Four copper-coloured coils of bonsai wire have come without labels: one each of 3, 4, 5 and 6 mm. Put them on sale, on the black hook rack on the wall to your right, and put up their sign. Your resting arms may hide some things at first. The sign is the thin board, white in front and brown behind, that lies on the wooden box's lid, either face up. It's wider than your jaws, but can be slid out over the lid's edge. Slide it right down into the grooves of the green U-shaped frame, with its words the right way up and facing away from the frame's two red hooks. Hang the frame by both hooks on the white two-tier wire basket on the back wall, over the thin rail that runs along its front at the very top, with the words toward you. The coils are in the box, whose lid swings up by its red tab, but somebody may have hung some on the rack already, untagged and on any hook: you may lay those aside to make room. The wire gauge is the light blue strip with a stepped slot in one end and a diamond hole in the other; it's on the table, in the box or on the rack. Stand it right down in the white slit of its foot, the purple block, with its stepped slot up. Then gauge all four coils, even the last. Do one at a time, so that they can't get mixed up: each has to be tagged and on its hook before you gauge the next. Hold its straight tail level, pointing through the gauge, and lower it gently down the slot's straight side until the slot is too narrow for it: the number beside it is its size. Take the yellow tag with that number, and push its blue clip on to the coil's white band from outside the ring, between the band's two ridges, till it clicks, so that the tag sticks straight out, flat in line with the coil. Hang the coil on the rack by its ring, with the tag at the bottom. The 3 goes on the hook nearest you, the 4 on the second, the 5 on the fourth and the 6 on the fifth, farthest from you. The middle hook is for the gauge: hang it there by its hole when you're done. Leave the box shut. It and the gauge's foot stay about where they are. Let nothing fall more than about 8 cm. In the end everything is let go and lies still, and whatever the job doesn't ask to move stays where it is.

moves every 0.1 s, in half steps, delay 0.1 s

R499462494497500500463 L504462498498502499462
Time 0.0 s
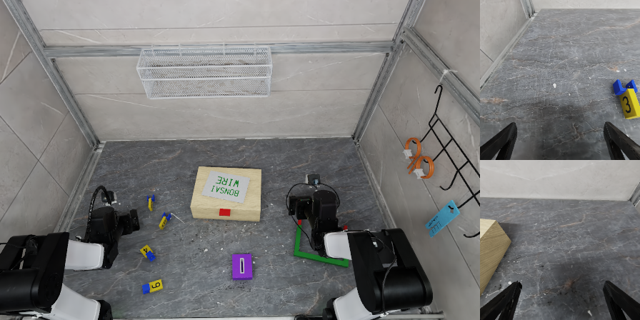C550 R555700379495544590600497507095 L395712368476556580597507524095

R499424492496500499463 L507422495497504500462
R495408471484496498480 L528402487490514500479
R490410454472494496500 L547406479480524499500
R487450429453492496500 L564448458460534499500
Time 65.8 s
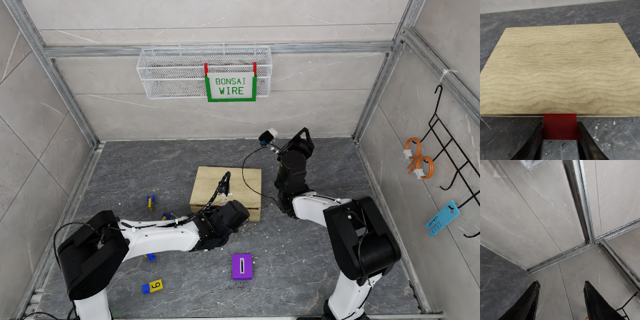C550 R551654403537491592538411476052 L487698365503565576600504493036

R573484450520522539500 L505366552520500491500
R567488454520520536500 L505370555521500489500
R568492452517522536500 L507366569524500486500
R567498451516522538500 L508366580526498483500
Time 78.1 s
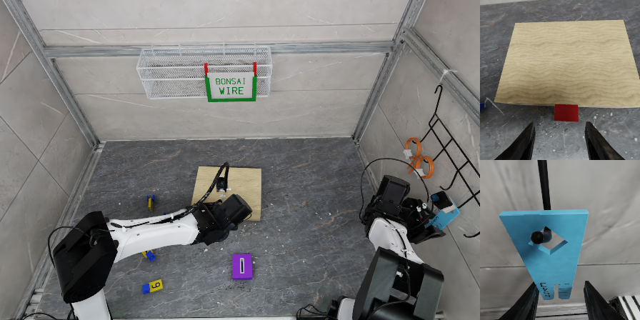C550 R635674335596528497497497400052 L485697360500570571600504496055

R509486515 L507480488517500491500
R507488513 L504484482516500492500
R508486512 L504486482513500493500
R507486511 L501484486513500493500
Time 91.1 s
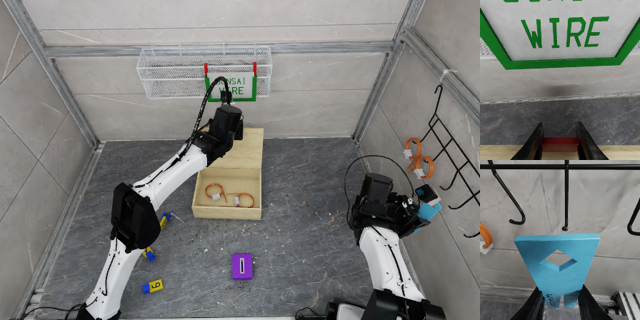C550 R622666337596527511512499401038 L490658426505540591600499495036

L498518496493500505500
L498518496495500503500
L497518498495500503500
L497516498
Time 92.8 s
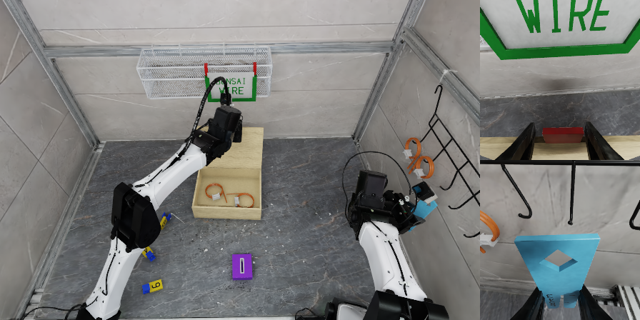C550 R616664340593535514514502401038 L490661426506546588600500494055

R419530499491502559490 L502474501507498501500
R417538493487504561490 L502474501510498500500
R413536490486504563490 L503468500510498500500
R412532489488504564490 L503464500509498502500
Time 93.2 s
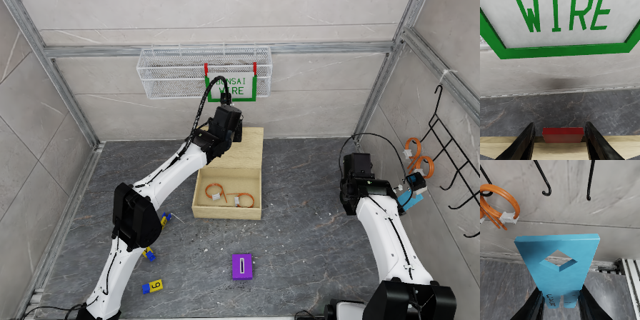C550 R604665344580558515516504401038 L490661426506547588600500494055

R411528490488504564490 L502454497507498501500
R409526492486502563490 L502444494508498499500
R414524493487502558490 L500434467511498499500
R417524493487502556490 L500422442512498497500
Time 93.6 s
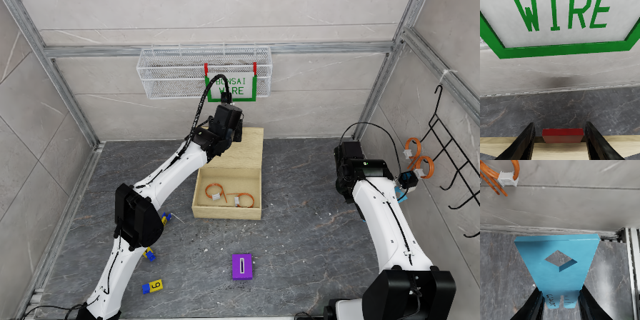C550 R593667345562577515515507401038 L489661425505549587600501494055

R428520491487502548490 L499416428512498497500
R424518496487500551490 L501420422514514498500
R416516500488500554490 L502426427517528495500
R406514502488498557490 L500428429519542495500
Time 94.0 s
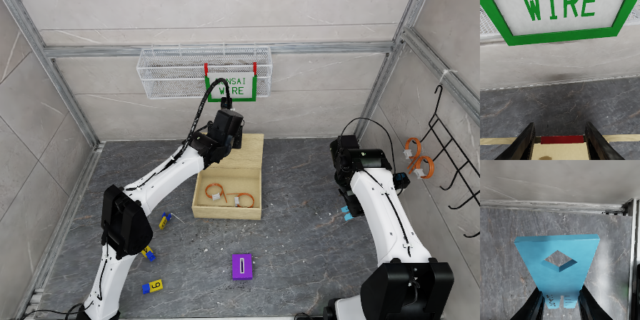C550 R583668346544589513514508401038 L489660412509552585599502488055

R401514503487498561490 L504428437521550496500
R399514502486498563490 L506424444525552494500
R399512502486498563490 L510412449527554491500
R396510502488498564490 L505374458538552481500
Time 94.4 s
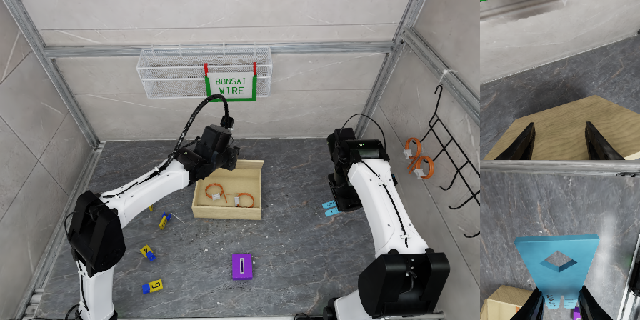C550 R571669349519597512513509401038 L492671397530562572591503459055

R420506498489500550490 L494348488545532479500
R447502493491500534490 L488330516550514476500
R468500492491500521490 L483320538553498475500
R478500493492500514490 L482328542553492475500
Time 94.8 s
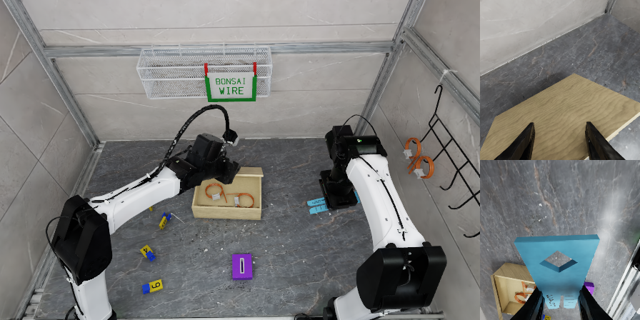C550 R563670349503599511512510401038 L493673390543565563583501444056

R482500494491500511490 L483332540551490477500
R485500493493500509490 L489334537550492476500
R487500494494500508490 L495340532548492474500
R466502498494500521490 L501362506541510477500
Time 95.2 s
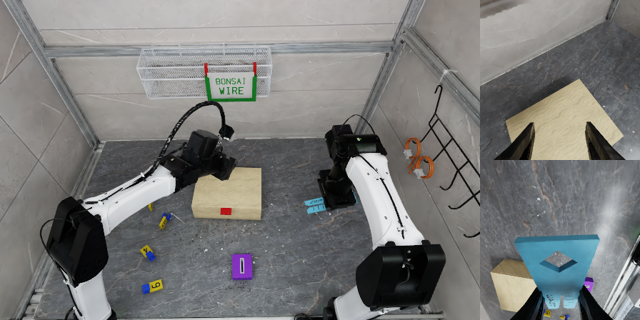C550 R561670349499600509512509401038 L490665392542559569584504446056

R444502507494498533490 L506398479533528480500
R424502512495498545490 L511438457523544487500
R415502514496498550490 L518470442513554493500
R411500516498498554490 L527484437511560493500
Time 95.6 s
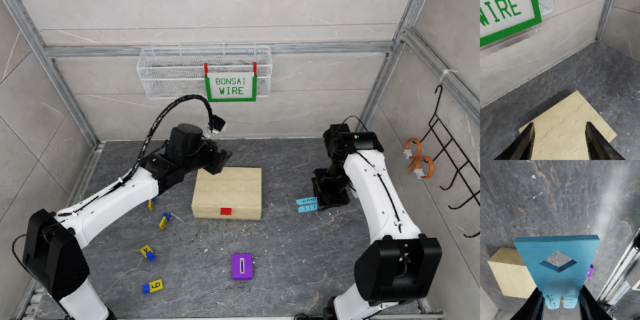C550 R553671349483598505511507401038 L487654387553550568577506436056

R408498519499498556490 L527486430509562495500
R407498521500498558490 L527486424509564495500
R405502520500498558490 L524484422508566496500
R405506517497498559490 L522488418508566496500
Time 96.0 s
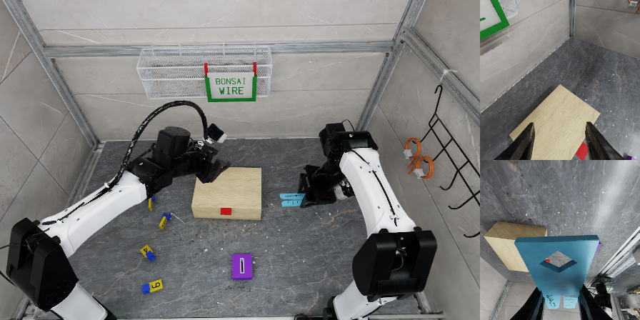C550 R540670352458591505509509401038 L488654377569550553557508418056

R404506515496496560490 L520496417505566497500
R404502518497496562490 L518500412504566498500
R408498519497498559490 L517500417502564497500
R418496517499498553490 L515500423502558497500
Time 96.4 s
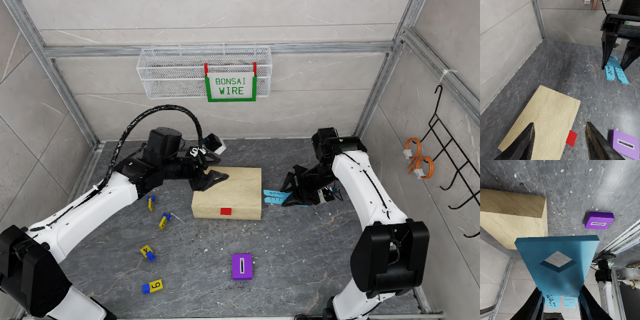C550 R527672354436577501508508401038 L489654366580551532532509406056

R431494517501498547490 L514494434504550495500
R453494511501500534490 L513486454503536492500
R461496510501500531490 L522484469505528491500
R465496508499498527490 L531484481505522491500
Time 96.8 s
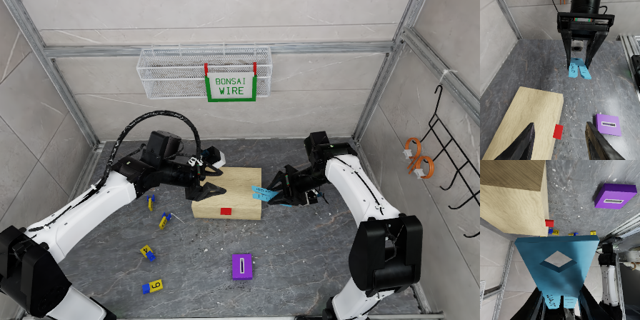C550 R520671356425566502506509401038 L489656359583553517515508401056

R465498505500498526490 L534486486505518491500
R466498504500498523490 L536492490503516490500
R469500504500498523490 L539500490502516491500
R472498503500498523490 L540504491501516493500
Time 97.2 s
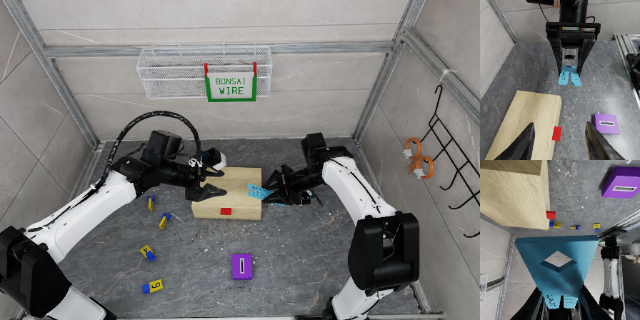C550 R516671357420559501505509401038 L490655357584552515512510401056

R473498505501498521490 L541506494501516493500
R476500501499498520490 L538506497499514492500
R482500501500496516490 L532502498499512492500
R487500500500496513490 L528498500500510490500
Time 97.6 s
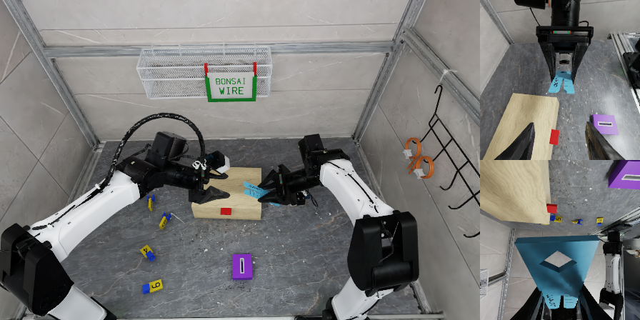C550 R513671358416555501504509401038 L492657356584553513509509401056

R491500498500498510490 L528496500500510490500
R491498498501498508490 L527496501500510490500
R492498497501498508490 L527496501500510490500
R492498497501496508490 L522496502502508491500
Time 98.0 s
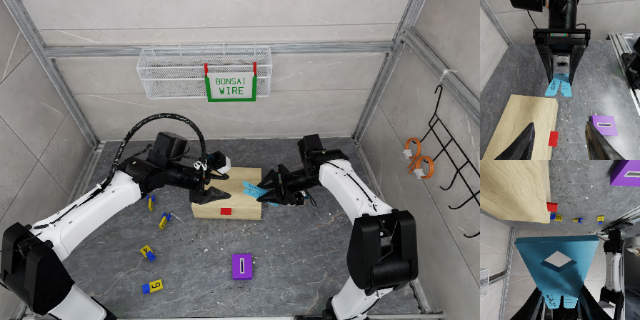C550 R513671358416554501504509400038 L494657356585552510507509401056

R495498496502498507490 L514492501502506494500
R497498498 L509490502
L504494501
hold
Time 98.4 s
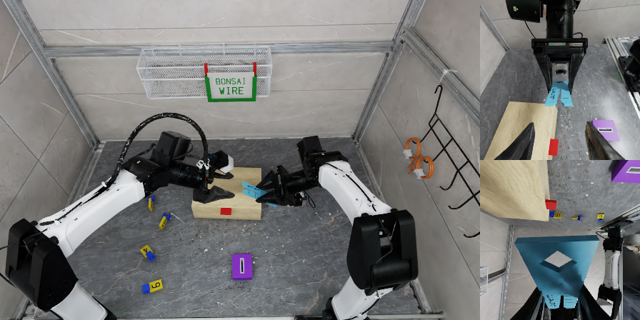C550 R512671357414551500505509401038 L496656356587549509504510401056

R500496500 L497506500
L497506500
L497506500
L497506500
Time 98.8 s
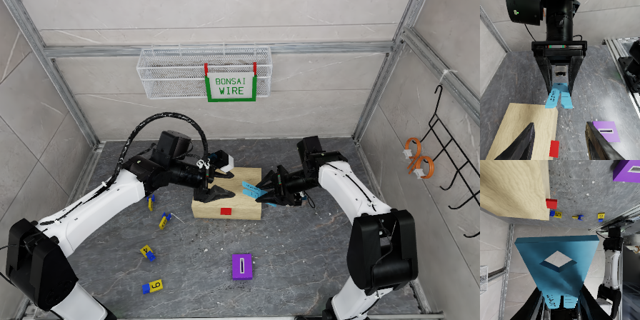C550 R512671358414551501505510401038 L496656356587549508504510401056

L497504500
L497504500
L497504500
L498504499
L498504499
L498504499
L497504500
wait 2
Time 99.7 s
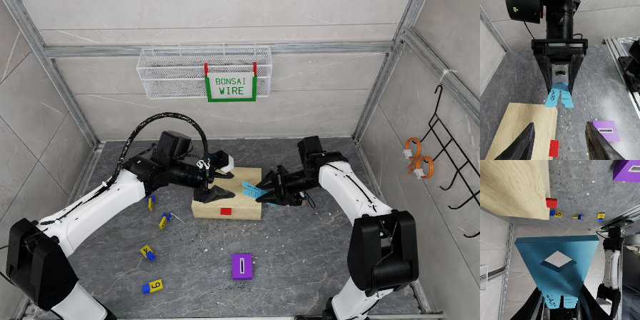C550 R512671357414551501505510401038 L496656356587549508504509401056

L518514504501500498500
L532522508
L541526509504502498500
L540528511
